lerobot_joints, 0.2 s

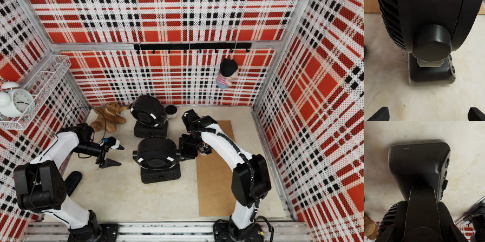R joints 29 101 88 -66 -24 116, 291 -68 170, -4 45 -89, -100 -8 0, 53. L joints 9 95 70 -74 53 102, 285 214 170, 3 -80 -60, -100 -3 -1, 75. Camera -109 -80 902, 63 1 -77, 0 -100 -1
{"right_j1.pos": 29.2, "right_j2.pos": 101.1, "right_j3.pos": 88.4, "right_j4.pos": -65.9, "right_j5.pos": -24.3, "right_j6.pos": 116.5, "right_grip.pos": 55, "left_j1.pos": 9.0, "left_j2.pos": 94.8, "left_j3.pos": 70.1, "left_j4.pos": -73.9, "left_j5.pos": 52.9, "left_j6.pos": 101.5, "left_grip.pos": 78}

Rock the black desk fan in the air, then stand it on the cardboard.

{"right_j1.pos": 29.2, "right_j2.pos": 101.1, "right_j3.pos": 88.4, "right_j4.pos": -65.9, "right_j5.pos": -24.3, "right_j6.pos": 116.5, "right_grip.pos": 55, "left_j1.pos": 8.3, "left_j2.pos": 94.7, "left_j3.pos": 71.2, "left_j4.pos": -77.7, "left_j5.pos": 59.1, "left_j6.pos": 102.3, "left_grip.pos": 79}
